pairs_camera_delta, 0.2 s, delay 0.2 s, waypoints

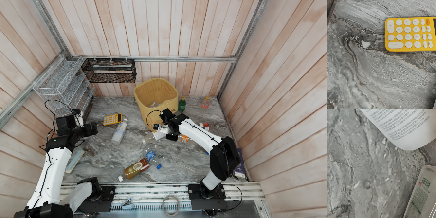R 53 160 846, -3 39 92, 26 -89 39, 30. L -435 104 764, -16 -12 98, 98 -17 14, 94. Camera 882, 1 -64 -77

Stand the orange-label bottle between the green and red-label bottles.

R: position x=+2 y=-1 z=+0 rotation rx=+0.6 ry=+0.1 rz=+0.7 grip=-5 | L: position x=+0 y=+1 z=+0 rotation rx=+0.3 ry=-0.1 rz=-0.2
